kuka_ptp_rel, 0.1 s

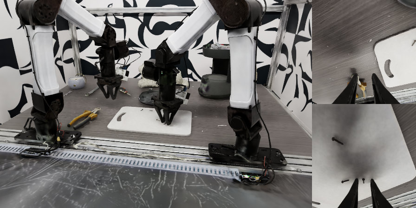R joints 57 100 58 -47 0 93, 160 -62 24, 1 1 -100, -59 -80 -1, 24. L joints -23 94 62 -55 -1 -2, 257 184 68, 1 -1 -100, -38 -92 0, 27. Camera -550 -138 393, 91 15 -39, 16 -99 0

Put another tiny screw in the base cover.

R: GRIP(24.9)
L: GRIP(27.6)
